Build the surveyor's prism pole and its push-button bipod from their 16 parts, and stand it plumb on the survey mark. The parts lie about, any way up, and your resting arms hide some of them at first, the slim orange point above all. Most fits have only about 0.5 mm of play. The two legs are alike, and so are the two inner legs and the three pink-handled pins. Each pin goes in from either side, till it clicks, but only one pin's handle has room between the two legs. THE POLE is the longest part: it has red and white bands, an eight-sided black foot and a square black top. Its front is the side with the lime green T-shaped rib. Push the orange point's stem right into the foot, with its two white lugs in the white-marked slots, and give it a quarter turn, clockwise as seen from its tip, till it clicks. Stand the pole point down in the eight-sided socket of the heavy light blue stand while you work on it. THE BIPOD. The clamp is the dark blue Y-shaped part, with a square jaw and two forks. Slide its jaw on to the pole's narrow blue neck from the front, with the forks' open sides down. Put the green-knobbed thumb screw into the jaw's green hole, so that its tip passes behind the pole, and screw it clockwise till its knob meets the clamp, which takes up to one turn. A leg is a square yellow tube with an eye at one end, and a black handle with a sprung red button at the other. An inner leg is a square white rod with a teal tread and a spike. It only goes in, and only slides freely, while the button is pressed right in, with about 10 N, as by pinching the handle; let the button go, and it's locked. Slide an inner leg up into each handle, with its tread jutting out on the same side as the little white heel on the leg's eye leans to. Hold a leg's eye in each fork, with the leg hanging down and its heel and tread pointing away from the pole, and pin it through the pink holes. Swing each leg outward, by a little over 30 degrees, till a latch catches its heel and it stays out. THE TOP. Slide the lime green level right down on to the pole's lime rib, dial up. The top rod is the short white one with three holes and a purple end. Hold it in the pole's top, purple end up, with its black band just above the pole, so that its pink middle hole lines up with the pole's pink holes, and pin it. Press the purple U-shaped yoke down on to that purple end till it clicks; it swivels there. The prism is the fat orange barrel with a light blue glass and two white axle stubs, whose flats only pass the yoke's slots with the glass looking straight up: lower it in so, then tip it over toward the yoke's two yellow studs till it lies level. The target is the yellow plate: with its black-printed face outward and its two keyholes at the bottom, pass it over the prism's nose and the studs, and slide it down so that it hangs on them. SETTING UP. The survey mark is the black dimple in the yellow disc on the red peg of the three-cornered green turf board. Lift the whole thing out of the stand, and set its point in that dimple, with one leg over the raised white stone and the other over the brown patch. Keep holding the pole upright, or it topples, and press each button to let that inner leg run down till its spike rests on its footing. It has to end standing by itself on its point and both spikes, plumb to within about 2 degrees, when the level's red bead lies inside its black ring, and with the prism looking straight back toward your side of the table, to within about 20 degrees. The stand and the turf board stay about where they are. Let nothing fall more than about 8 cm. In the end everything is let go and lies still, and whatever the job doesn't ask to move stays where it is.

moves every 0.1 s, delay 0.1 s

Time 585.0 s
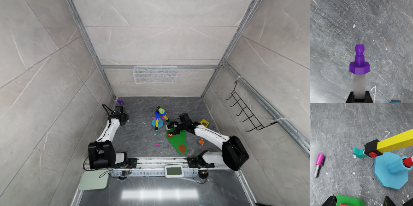C550 R528695339423563512494474596059 L432696363497587550552459575012

R514461520514491507500 L521477517517518502490
R510460522514491507500 L522476517517519502490
R506459524514490506500 L522474518518519503490
R502464522512490505500 L521474518518518503490
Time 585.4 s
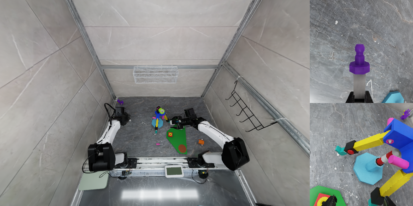C550 R533684347420557518491459591059 L438694365505583556564454562012

R496469524509490505500 L521473517519518503490
R490473525507489504500 L521473517519518503490
R486474527506489504500 L521472517519518503490
R484473529506489504500 L521471517520518503490
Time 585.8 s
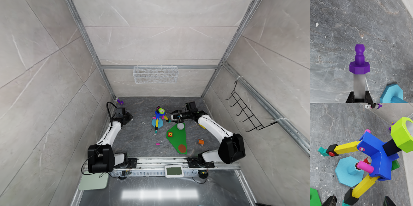C550 R532673358417552518485448584059 L443693367513577562574451546012

R484474527505489504500 L521471517520518503490
R484477524504490504500 L520471516520517503490
R488484516502492503500 L517472515518514502490
R489488511501492503500 L515472514517512502490
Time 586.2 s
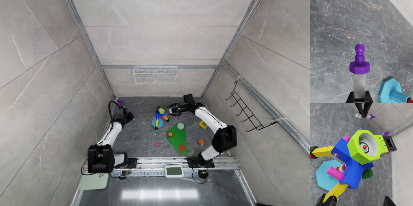C550 R527666368415550515480441578059 L448691369520572567581449531012

R490489509500493503500 L514472513517511502490
R490489510500493503500 L514473512516510502490
R491491508500494503500 L512473511515509501490
R492493506499495503500 L511473511515508501490
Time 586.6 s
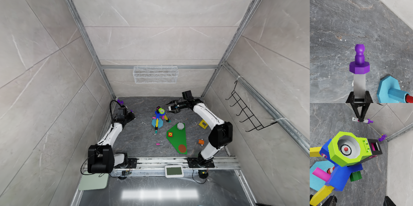C550 R525663372414549513477439576059 L450690370523569569583449522012

R492494504499495503500 L510474510515508501490
R493494505499496503500 L510475509514508501490
R493494505499496503500 L510474509514507501490
R493494506499496503500 L510473510514507500490
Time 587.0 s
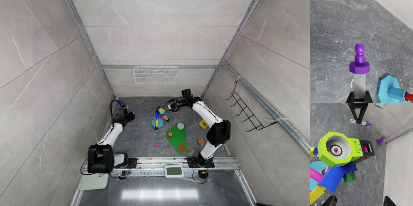C550 R524661374413549512476438575059 L451690371525567570585450517012

R493495504499496503500 L509474509513506500490
R495497502498496502500 L507475509512505500490
R496499499498497502500 L507476508511504500490
R496499499498497502500 L506476508511504500490
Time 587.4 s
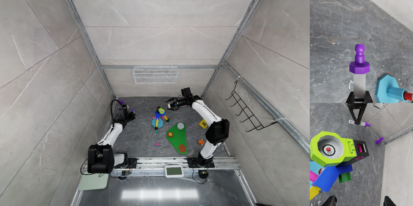C550 R524660375413549511475437574059 L452689371527566570585450515012

R496500499498497503500 L506476508511504500490
R496500499498497503500 L505478507510503499490
R496499500498498502500 L503483506508502499490
R497499500 L502490504504501500490
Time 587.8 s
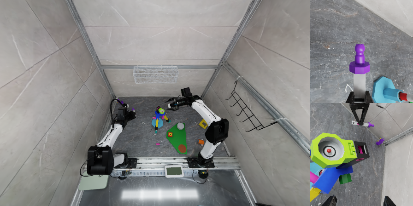C550 R523660375412547509474438574059 L453684373529560575585448508012

R499498500 L501496502
R499499499
hold
R494491511502498501500 L506496503505505502490
